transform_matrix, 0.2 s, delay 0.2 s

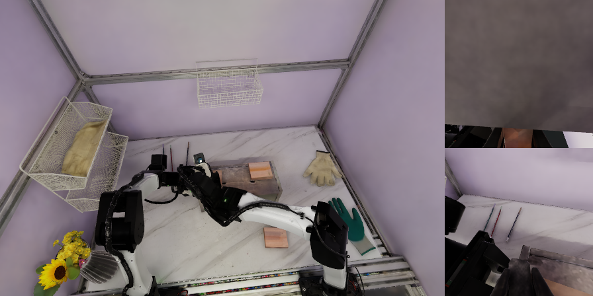R 369 115 230, 88 24 -41, 26 -97 0, 22. L 373 114 174, -6 -100 -3, 100 -6 -4, 20. Camera -50 55 882, 63 -4 -78, -8 -100 -2
right matrix: 0.399 0.262 0.879 0.369 0.110 -0.965 0.237 0.115 0.910 0.002 -0.414 0.230; gripper: 0.022
left matrix: -0.042 0.997 -0.060 0.373 0.028 -0.059 -0.998 0.114 -0.999 -0.044 -0.025 0.174; gripper: 0.020

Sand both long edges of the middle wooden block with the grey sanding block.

right matrix: 0.418 0.274 0.866 0.364 0.134 -0.962 0.239 0.078 0.899 0.017 -0.438 0.223; gripper: 0.000
left matrix: -0.016 0.999 -0.051 0.374 0.037 -0.050 -0.998 0.114 -0.999 -0.018 -0.036 0.172; gripper: 0.000
